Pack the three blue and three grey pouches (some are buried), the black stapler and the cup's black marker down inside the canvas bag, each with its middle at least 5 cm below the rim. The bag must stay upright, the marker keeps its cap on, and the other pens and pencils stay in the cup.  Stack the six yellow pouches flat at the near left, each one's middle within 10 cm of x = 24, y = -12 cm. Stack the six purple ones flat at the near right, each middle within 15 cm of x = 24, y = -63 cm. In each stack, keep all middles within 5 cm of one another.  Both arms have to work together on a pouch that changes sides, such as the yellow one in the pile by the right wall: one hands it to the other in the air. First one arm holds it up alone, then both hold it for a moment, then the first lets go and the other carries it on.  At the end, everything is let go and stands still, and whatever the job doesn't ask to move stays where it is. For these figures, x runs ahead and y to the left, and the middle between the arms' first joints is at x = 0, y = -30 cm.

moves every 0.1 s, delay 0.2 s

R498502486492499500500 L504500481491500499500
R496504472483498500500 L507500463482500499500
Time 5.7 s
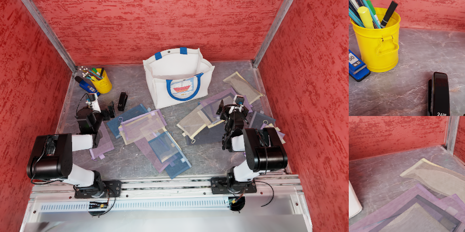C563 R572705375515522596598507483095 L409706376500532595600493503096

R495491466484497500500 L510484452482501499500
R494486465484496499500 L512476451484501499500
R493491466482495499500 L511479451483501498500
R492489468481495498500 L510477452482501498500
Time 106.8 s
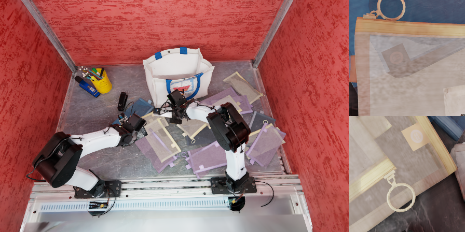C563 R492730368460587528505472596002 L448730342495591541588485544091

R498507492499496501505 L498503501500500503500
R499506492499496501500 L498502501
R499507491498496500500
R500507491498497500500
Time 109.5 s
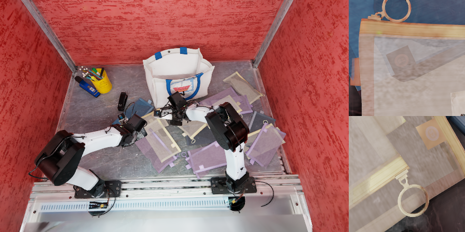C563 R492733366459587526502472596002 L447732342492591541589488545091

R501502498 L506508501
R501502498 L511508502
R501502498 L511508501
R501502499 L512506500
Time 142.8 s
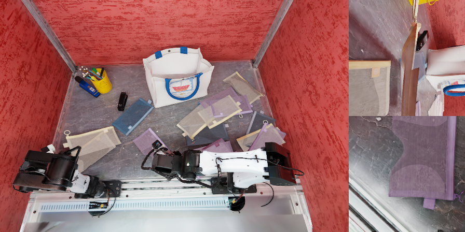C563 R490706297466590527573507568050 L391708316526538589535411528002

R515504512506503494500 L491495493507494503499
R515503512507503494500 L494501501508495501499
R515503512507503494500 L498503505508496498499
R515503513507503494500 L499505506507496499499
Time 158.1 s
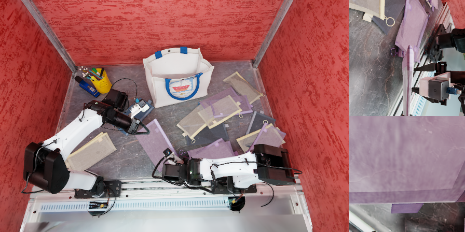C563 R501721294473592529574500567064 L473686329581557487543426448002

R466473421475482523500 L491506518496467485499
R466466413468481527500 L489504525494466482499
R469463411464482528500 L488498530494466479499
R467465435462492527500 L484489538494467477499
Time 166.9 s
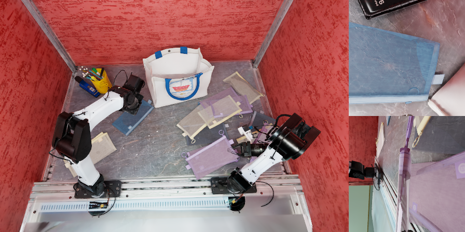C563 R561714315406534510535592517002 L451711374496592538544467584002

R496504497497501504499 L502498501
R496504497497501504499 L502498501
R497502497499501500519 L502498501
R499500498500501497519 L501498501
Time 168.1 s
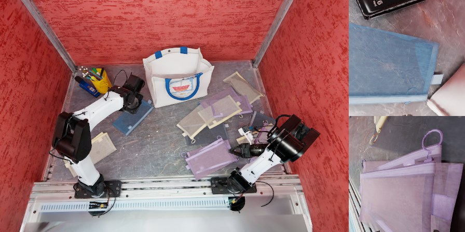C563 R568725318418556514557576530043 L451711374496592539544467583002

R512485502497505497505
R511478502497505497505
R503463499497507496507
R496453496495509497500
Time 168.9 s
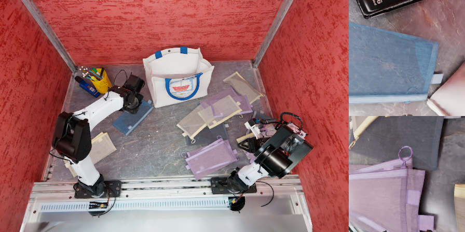C563 R575715324436574520575554538022 L451711374496592539544467583002

R437452511485492494500
R440454510485492490500
R441457510488494486500
R443459511490495482500
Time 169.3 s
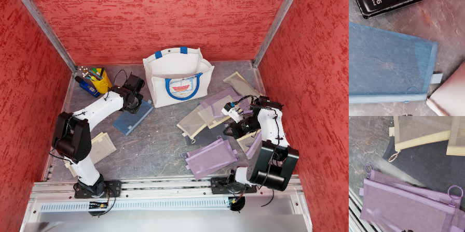C563 R553699332442582503569546556002 L451710374497592539544466583002

R444466511494497479500
R446471512497498477500
R446474512503500476500
R446475514508501475500
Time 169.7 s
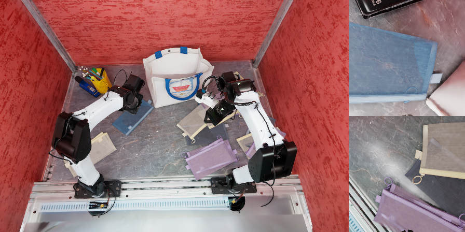C563 R530683338458591496563532571002 L451710374497592539544466583002

R438476510513500480500
R431476507516498486500
R457488503510501491500
R486498503504506493500
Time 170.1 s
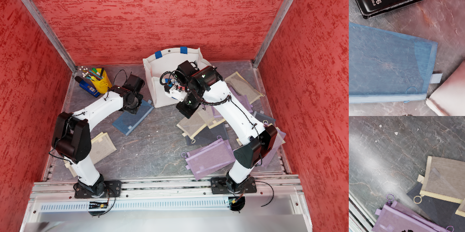C563 R502671342476597509555506583002 L451710374497592539544466583002

R509507504498509494500
R511506504497509495500
R506506503497507497500
R504505502497506498500
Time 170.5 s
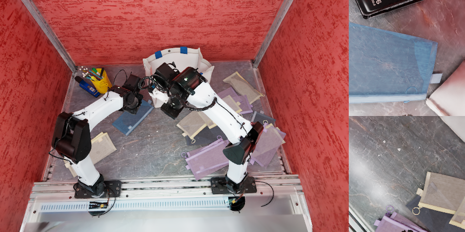C563 R496669341480597514554499584002 L451710374497592539544466583002

R503505501497504499500
R502503501498503500500
hold
hold
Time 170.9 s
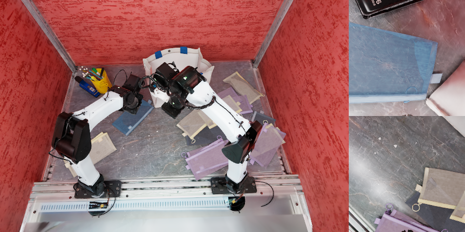C563 R498670342483598513559499581002 L451710374497592539544466583002

hold
hold
L498512520501509500500
L495522540502519499500
L489535554502522500500
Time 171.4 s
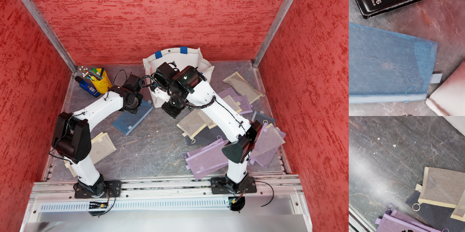C563 R498670342483598513559500580002 L451710375497592539545466582002

L487549556499523501500
L489553549498521502500
L492549545499519501500
L497541530499512500500
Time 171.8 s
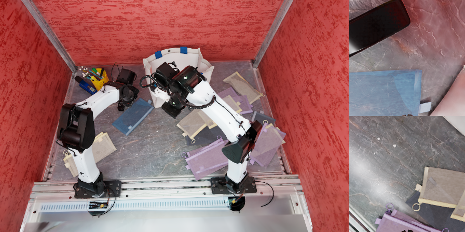C563 R498670342483598513559500580002 L444718390503591541556465575002

L501538517498506500500
L504529505498504500500
L505522501498503500500
L505517500
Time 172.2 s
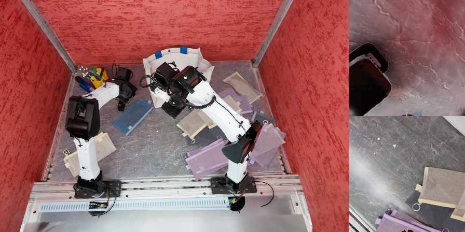C563 R498670342483598513559500580002 L440727400506591540563465570002

L504517499
L504517498497501500500
L504517498497501500500
L503516498
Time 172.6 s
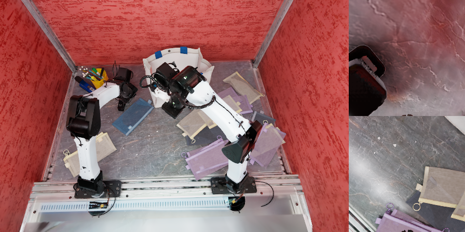C563 R498670342483598513559500580002 L441728400507591540563465569002

L503511498
L503504499
L503500500
hold
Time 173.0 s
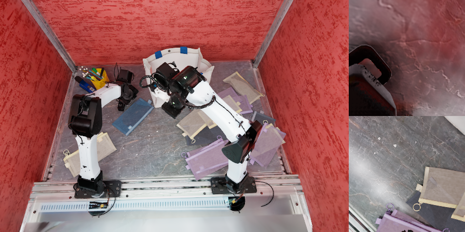C563 R498670342483598513559500580002 L441732400507592538564466569002

hold
hold
hold
L499503500
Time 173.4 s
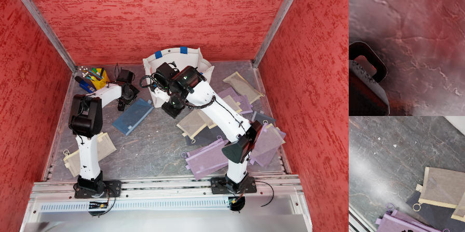C563 R498670342483598513559500580002 L442732400508592538564466569002

L499507500
L499509500
L499510499
L500511487
L501511476500500500500
L502511463498501500500
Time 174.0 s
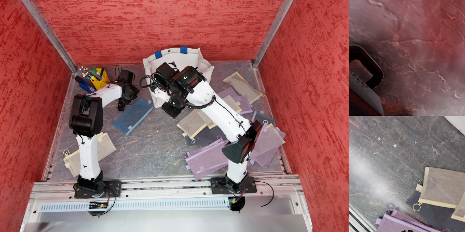C563 R498670342483598513559500581002 L442733401508592539564465569002

L504511452495502501500
L506511446492502502500
L506510444491502502505
L508510444490503502505
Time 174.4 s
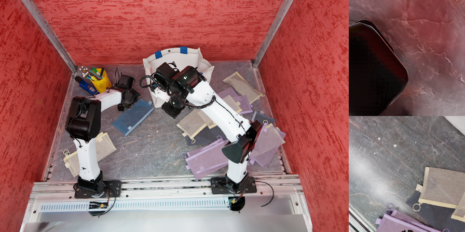C563 R498670342483598513559500581002 L444733395510589544565461565001

L508511445489503503505
L510511446489504503500
L512510445489504503500
L514510445489505503500
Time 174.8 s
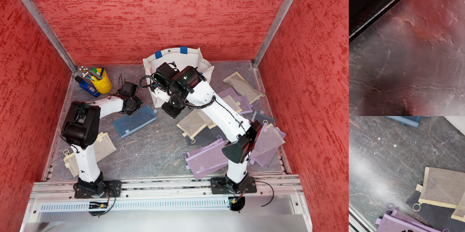C563 R498670342483598513559500581002 L449733383511591541570464562002

L515511446489506503500
L515513450489506503500
L512514455489505503500
L509515459489504503500
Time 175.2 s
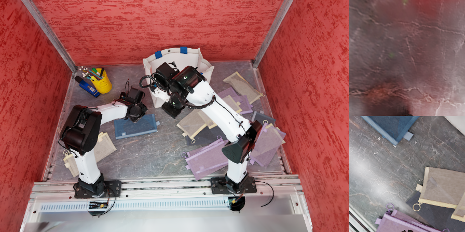C563 R498670342483598513559500581002 L456733374512592538575466557002

L502517465489502503500
L500516466489502503500
L499515466489502503500
L500515465489503503500
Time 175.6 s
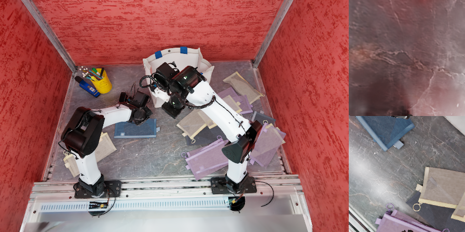C563 R498670342483598513559500581002 L462733370514592537578467553002

L500514465489503503500
L499514465489502503500
L499513466489502503500
L498512466489502503500
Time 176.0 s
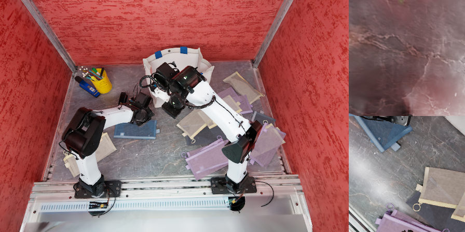C563 R498670342483598513559500581002 L465733367515592536580467551002

L496514469489501503500
L493513472490500503500
L491511474490500503500
L491511474490500503500
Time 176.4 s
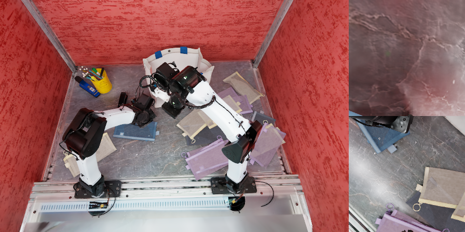C563 R498670342483598513559500581002 L467733366516592535581468549002

L491511474490500503500
L491511474490500503500
L491511474490500503500
L500500500500500500500
L500500500
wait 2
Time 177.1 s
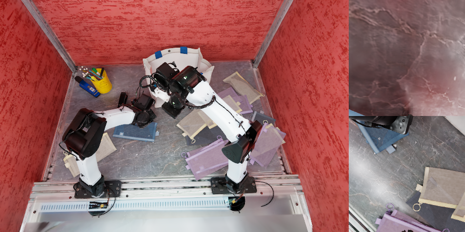C563 R498670342483598513559500581002 L467733365516593534581468549002

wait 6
R488504484492509511500 L494496499498501501500
R475508468483517522500 L489491499496501502500
R485515465482528521500 L485478503496501502500
R496516472486535516500 L481467505496502502500
R494513488500534505500 L481450515500503502500
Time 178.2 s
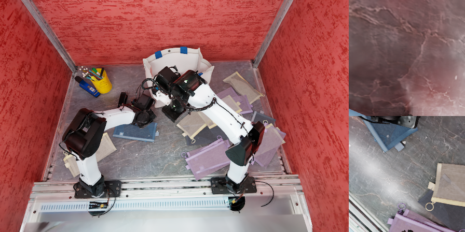C563 R497676335475597503568515572002 L466734364515594531582470550002

R488512501511531496500 L484436525506504500500
R472521523513522492500 L475437510511514505540
R468533540510517490500 L462446488514522511540
R469548556505515490500 L448459468512527517540
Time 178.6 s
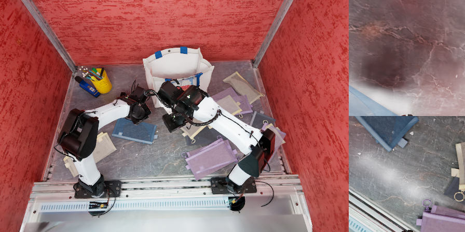C563 R495680329475596508582517554002 L461724366513595528583474549011

R471552560504513491500 L440468462509529520540
R480552557503512492500 L440471468510524519540
R485551553502510493500 L441471471511519516522
R491534537502508495500 L460477484510513512507
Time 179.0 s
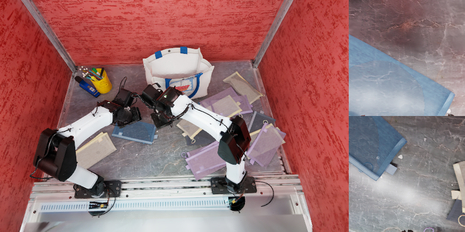C563 R485698344489599512590505543002 L444712352508594532596484524084

R495517522503505497500 L478483497508508508500
R498501511504503499500 L491490507506505505500
R497495509504502500500 L495493508504503503500
R498496508504502500500 L495493509505501503500
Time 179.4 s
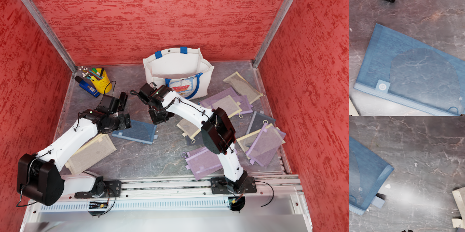C563 R484708351494599511592501539002 L435708346505593536598490514091

R498496507503502499500 L496492509505500502500
R499498505503502499500 L497493509505500501500
R500501503 L499493509504500500500
R502505500 L499493508504500500500
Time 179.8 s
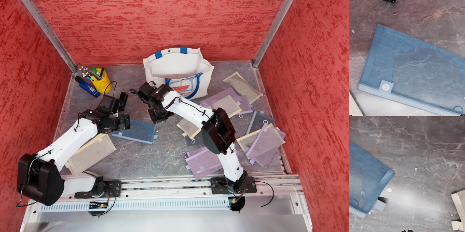C563 R483706353493599514592501538002 L434708346503593536599492512091

R502505500 L500494506503499499500
R501505499 L501494505
R501505499 L501495504
R501504499 L501495503
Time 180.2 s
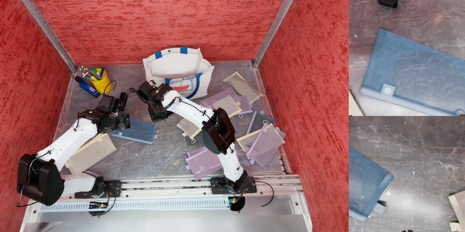C563 R483706354494599516593500537002 L434708347503592538599493511091

R501502499 L501496502
R501501499 L501497501
hold
hold
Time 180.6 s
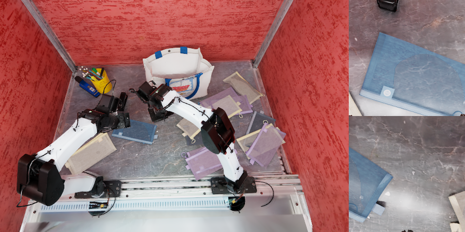C563 R483707354494599515593500537002 L434707348503592539599492511091

hold
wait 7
R492515496501511502500 L501513510503512500500
R484530492502522504500 L502525520507524499500
R479543486502527504500 L496541521506530500500
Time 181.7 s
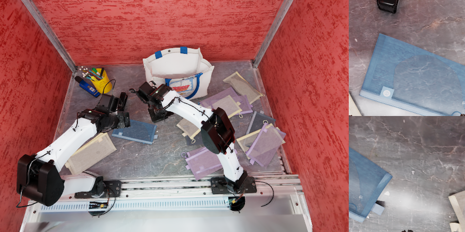C563 R484708354495599515594500535002 L434706349504591540599491511091

R476546483503528504500 L494555516502531502500
R478542487503524504500 L495555512500527502500
R482538491503520503500 L496550511500523501500
R489529498503513502500 L500541505499516500500
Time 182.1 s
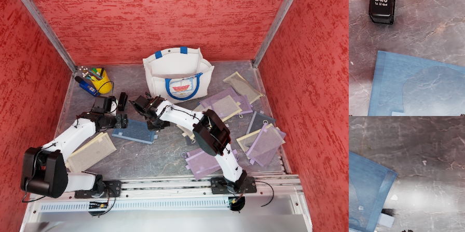C563 R479723345499599514599499514002 L429719354512591540599492490091

R495524501502507500500 L502537499497510500500
R498514503502504500500 L505527495497506500500
R497506504503502501500 L505519493497505500500
R498501504503501501500 L504514493498504500500
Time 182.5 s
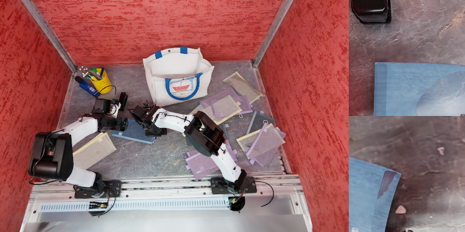C563 R478732343501599513600499505002 L427728357515591539598492482091

R498499504503501501500 L503513492497504500500
R498498504 L503514491497504500500
R498497503 L503514490496504500500
R499498502 L503513490496503500500
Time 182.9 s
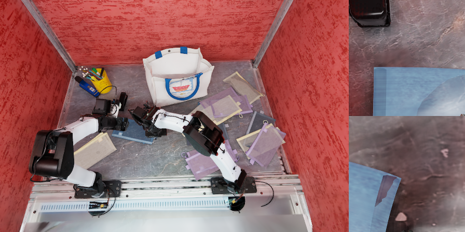C563 R478733344500599514600499504002 L428728357515591540598492481091

R499498501 L502508494498502500500
R499498501 L502503497
R499498500
R499498500
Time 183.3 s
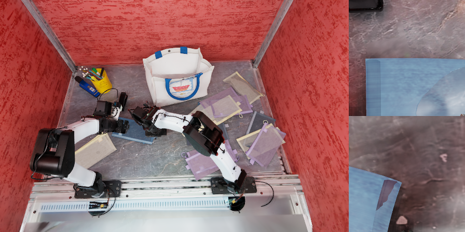C563 R477733344500599516600499504002 L428732355516592536597492479091

R499498500
R499498500
R499498500
hold
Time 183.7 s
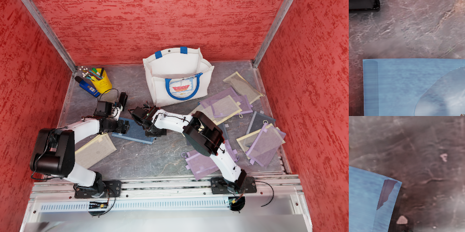C563 R477733344500599516600499504002 L428732355516592536597492478091

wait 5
R499498500
hold
hold
hold
hold
R499501501 L499502500
R499504501 L500506500
R500506500 L500507500
R500508500 L500507501
R501509499 L506508498
R503511499 L511508495
R504513498 L510507493
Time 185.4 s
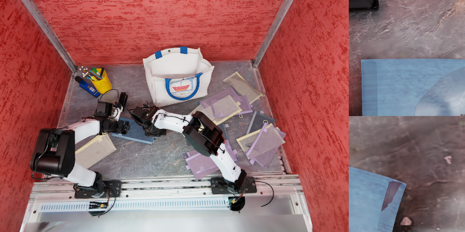C563 R476733345499599517600500504002 L429732355516591538597492478091

R504514498 L509507491497498499500
R504514498 L507507490496498499500
R504515498 L508507489495498499500
R505517497498500497500 L508506488495498498500
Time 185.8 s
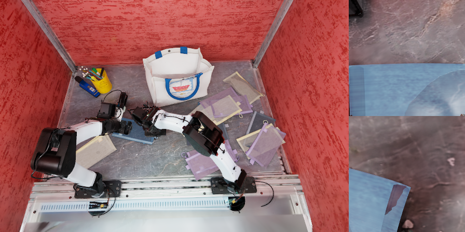C563 R476733345498598517600501504002 L432733355516590540597493476091

R504518497498500498500 L509506488495498497500
R504517497498500498500 L512506487495499496500
R504517497498500498500 L514506486494500496500
R504517497498500498500 L514506486494501495500
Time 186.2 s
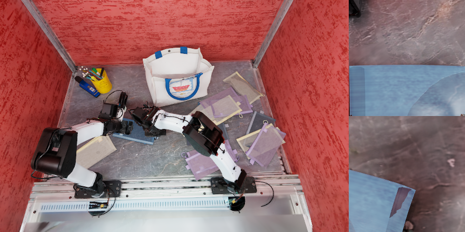C563 R476734345498598518600501504002 L433733355514590540597494478091

R504516497 L513505486494501495500
R503516496 L513505486494502495500
R503516496 L512505486494502495500
R500500500500500500500 L500500500500500500500
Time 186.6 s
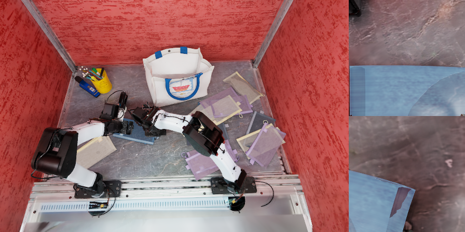C563 R477734345499598518600500504002 L433733355513590541598495480091

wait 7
R500502500 L506497500500501498500
R499503500 L511493500501503496500
R500503500 L514484501507504489500
R499503500 L516475503513506482500
R497503500 L514466502516502472486
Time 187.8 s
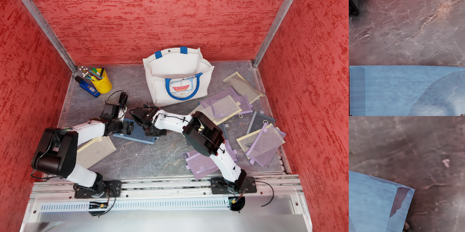C563 R477734345500598518600499503002 L434733355514590541598495479091

R496503500500500502505 L513458505518498465486
R494503500500500503505 L515453505513497461479
R494503500500500503500 L520450503508500460486
R493503500500499503500 L522451501504508460480
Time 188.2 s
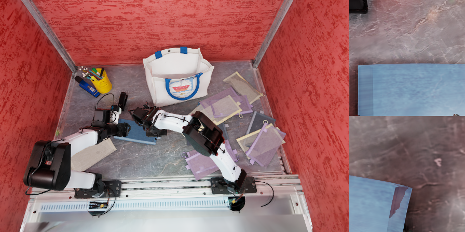C563 R478733345502598519600497503002 L432727352530580553595475484073

R493503500500499504500 L524454494502515460486
R492503500499499504500 L524461491495515463480
R492503500499499504500 L524466491489513467486
R498503498 L516468496485508481477
